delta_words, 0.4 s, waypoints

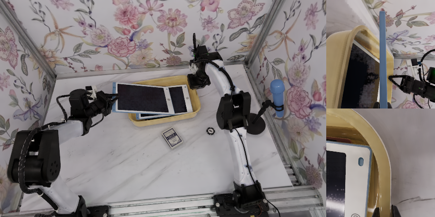R 140 779 637, -16 97 20, 97 12 20, 8. L -226 703 532, 60 30 74, 28 -95 16, 5. Camera 847, -2 84 55, 100 2 0

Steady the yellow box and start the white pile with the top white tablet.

R right 4 down 15 near 5 tipnear 3 cw 1 tipright 1 close 8 L left 35 up 60 near 47 tipaway 5 tipleft 1 close 5
